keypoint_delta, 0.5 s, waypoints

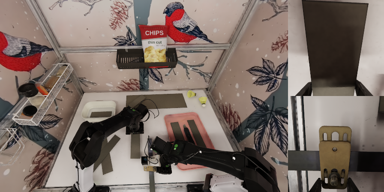R 68 752 171, -31 95 -8, -2 8 100, 33. L -62 753 376, -1 99 12, 100 0 6, 56. Camera 811, -1 73 68, 100 1 0

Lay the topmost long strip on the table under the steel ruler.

R500500500500501514500499486 L536523508488500490512500496
